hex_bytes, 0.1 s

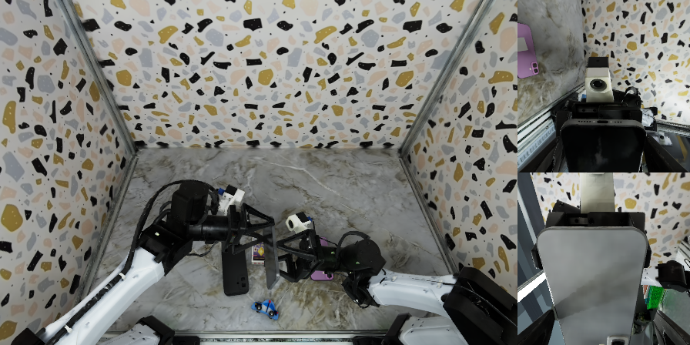R 47 605 280, -97 -25 -5, -25 97 -3, 92. L 18 591 333, 96 27 11, 27 -96 3, 71. Camera 889, 1 76 65, 100 -1 0

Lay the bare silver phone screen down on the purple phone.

8037F8801800800800000800800800800800800683
